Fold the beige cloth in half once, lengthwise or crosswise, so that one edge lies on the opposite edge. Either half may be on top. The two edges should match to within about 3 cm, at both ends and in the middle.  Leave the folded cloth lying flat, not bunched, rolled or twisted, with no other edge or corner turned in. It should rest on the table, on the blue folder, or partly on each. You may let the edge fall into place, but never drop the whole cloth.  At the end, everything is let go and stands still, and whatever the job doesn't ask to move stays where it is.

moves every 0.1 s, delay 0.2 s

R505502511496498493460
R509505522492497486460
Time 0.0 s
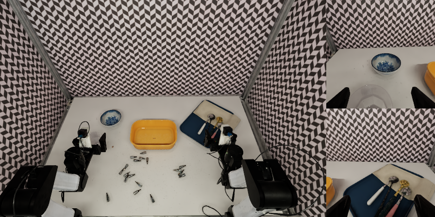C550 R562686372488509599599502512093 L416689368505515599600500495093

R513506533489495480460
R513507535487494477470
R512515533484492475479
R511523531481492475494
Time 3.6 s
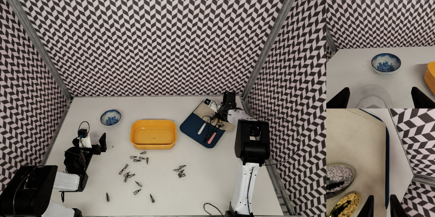C550 R584708421513572568547435560024 L416689368505515599600500495093

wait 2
R502508511
R504514519
R505516520
R505518515
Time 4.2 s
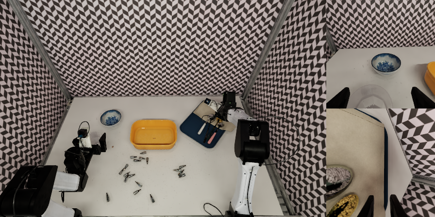C550 R584708424513572568547435560024 L416689368505515599600500495093

R505513512
R505509512
R505505508
R505506506
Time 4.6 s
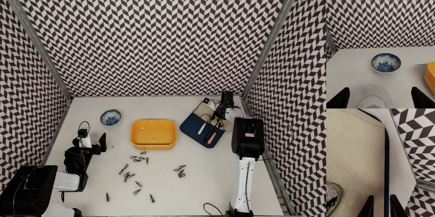C550 R584714430513572568546435560024 L416689368505515599600500495093

R505506505
R504507506
R504508504
R504509504
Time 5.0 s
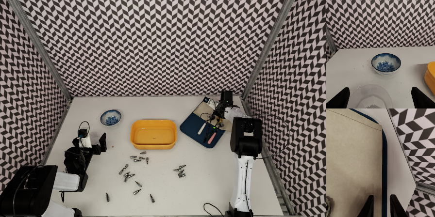C550 R585715432513572569546434560024 L416689368505515599600500495093

R504509504
R504506503
R503505500
R503504498
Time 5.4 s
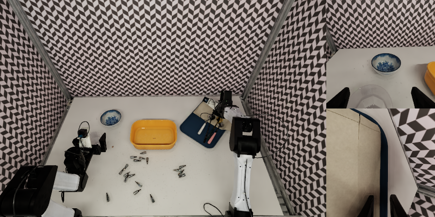C550 R585717434513571569546434560024 L416689368505515599600500495093

R503504498499501500475
R503504498499501500475
R504504498499501500491
R504504498499501500492
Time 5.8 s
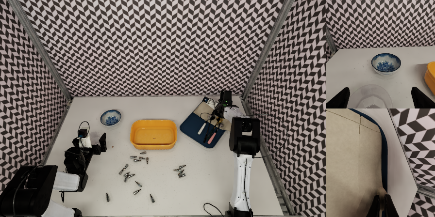C550 R585718435513571569546434560008 L416689368505515599600500495093

R502503499500500500492
R502502499
R502502499
R502501499
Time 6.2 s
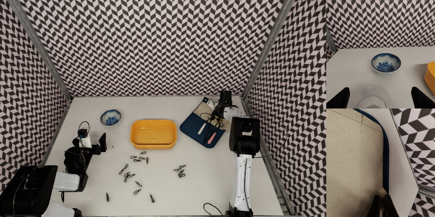C550 R585718434513572568546435560008 L416689368505515599600500495093

R502501499
R501502499
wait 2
R498490497
R496478495
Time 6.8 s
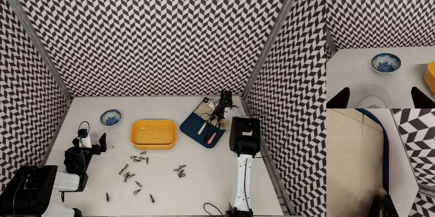C550 R585718434513572569546434560008 L416689368505515599600500495093

R493468492501500499492
R490457488502500498492
R488449486506500495492
R486442487510500493492
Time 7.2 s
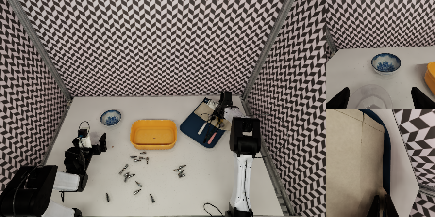C550 R585718432514572568546435560008 L416689368505515599600500495093

R482441488514500491492
R482442491516500490492
R486443494517500490492
R491441499517501490492
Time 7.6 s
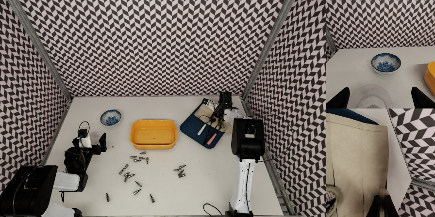C550 R582710426517569570542431558008 L416689368505515599600500495093

R495438504517501491492
R497437506517501492492
R501440510515501493492
R503444512514500494492
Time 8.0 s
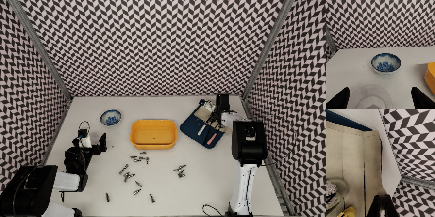C550 R579702424522561576535422552008 L416689368505515599600500495093

R502451511512500495492
R501453510511501497492
R500454510511501498492
R500454510511501498492
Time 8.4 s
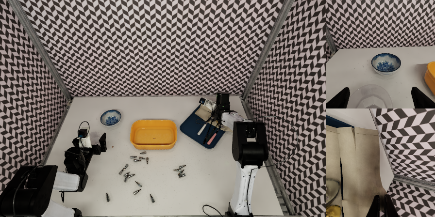C550 R580700424523558578532420550008 L416689368505515599600500495093

R500454510511501498492
R499454510511501498492
R500457509511501498492
R500465507509501499492
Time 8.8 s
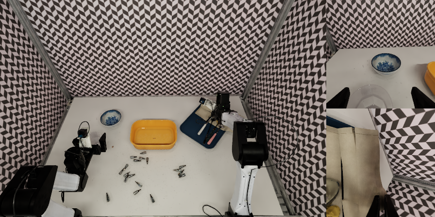C550 R580697425524556579532418548008 L416689368505515599600500495093

R498482504505500500492
R497498502
R497509499
R497512498497499501492
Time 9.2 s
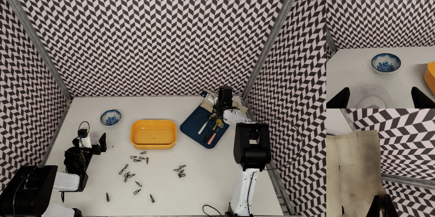C550 R581686427526548584531414539008 L416689368505515599600500495093

R498512498497499501492
R498512498497499501492
R498512498497499501492
R498512498
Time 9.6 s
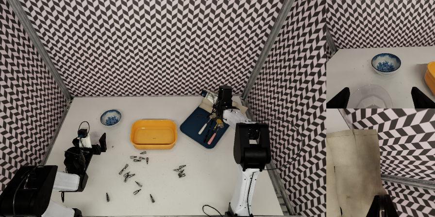C550 R580685427526547584531413539008 L416689368505515599600500495093

R499511498
R499511498
R499511498
R499511498
R500510498
R500509498
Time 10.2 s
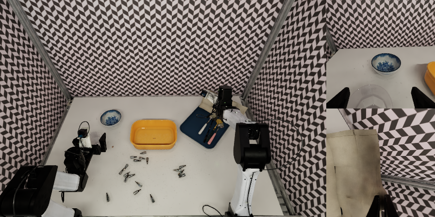C550 R580686427526548584531414539008 L416689368505515599600500495093

R501508498
R501505499
R501502500
hold
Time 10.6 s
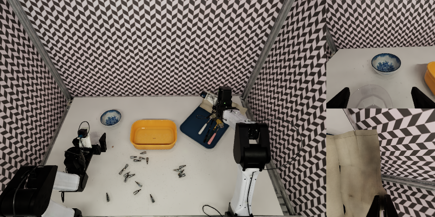C550 R580688427525549583531415541008 L416689368505515599600500495093

R501498501
R501498501
R501498501
R506498507
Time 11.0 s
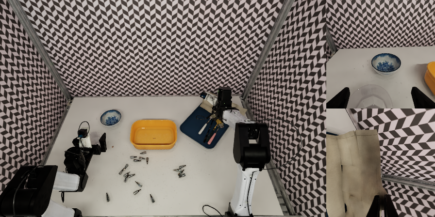C550 R580689427525550583531415542008 L416689368505515599600500495093

R512499514
R516500521
R519498523
R517501518
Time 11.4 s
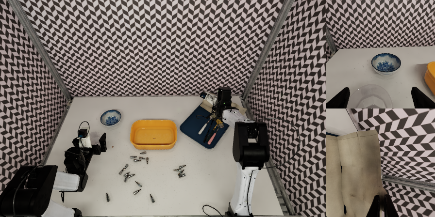C550 R581691430525551583532415542008 L416689368505515599600500495093

R512504514
R507505511
R504501509
R503498507502499498492
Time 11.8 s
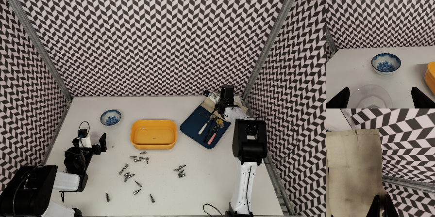C550 R586694434525551582533416543008 L416689368505515599600500495093

R502496505503499498492
R503496505503499498492
R502499505503499498492
R502502505503499498492
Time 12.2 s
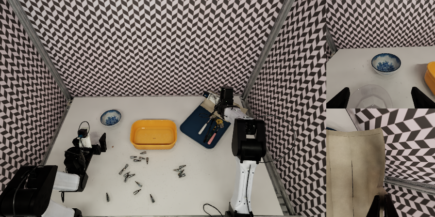C550 R586696434525552582533416543008 L416689368505515599600500495093

R502503504503500498492
R502501503503500498492
R502499502503500498492
R502498502
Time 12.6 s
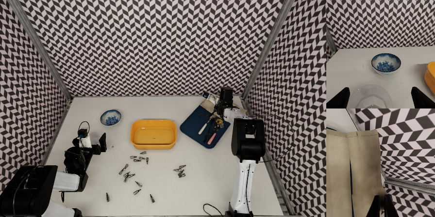C550 R586698435525552582533416543008 L416689368505515599600500495093

R502498502
R502498502
R502499501
R502499501
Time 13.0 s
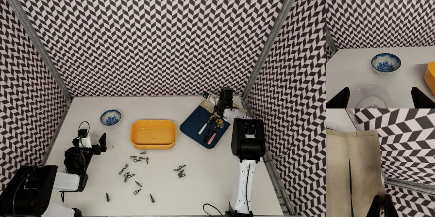C550 R586698435525551583533415542008 L416689368505515599600500495093

hold
hold
hold
hold
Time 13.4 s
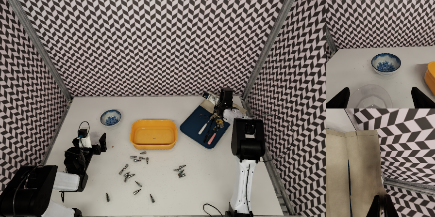C550 R586697435525549583531415541008 L416689368505515599600500495093

hold
hold
hold
hold
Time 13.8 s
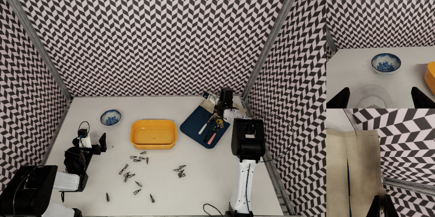C550 R586697435525549584531414541008 L416689368505515599600500495093

hold
R494504493
R489508486
R484511481
R481503480501500501492
R479491484503500502492
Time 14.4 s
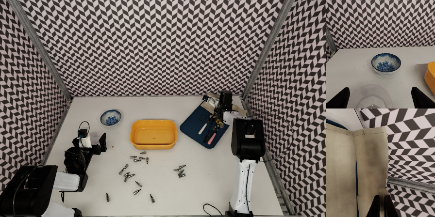C550 R585706431525553581531416545008 L416689368505515599600500495093

R481485487504501503492
R486482492505502503492
R488482494505502503492
R490481495505502502492
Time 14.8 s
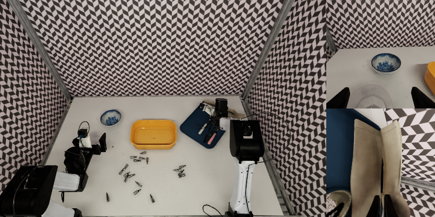C550 R580712425524556579531418548008 L416689368505515599600500495093

R490479496505501502492
R492477499505501502492
R492476500505501502492
R492476501505501502492
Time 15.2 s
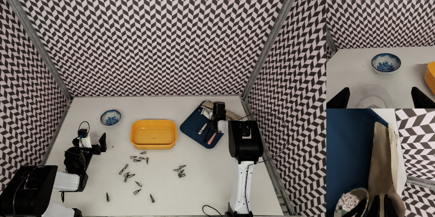C550 R578715422523558578533420550008 L416689368505515599600500495093

R492478500505501502492
R491480499504501502492
R491480499504501502492
R492478500504501502492
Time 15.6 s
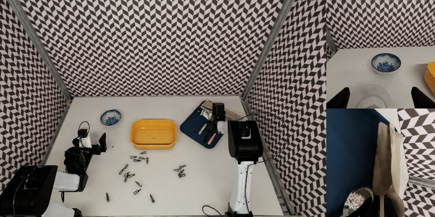C550 R577717420523559578534420550008 L416689368505515599600500495093

R493477502505501502492
R494477502504500502492
R494477502504500501492
R494477502504500501492
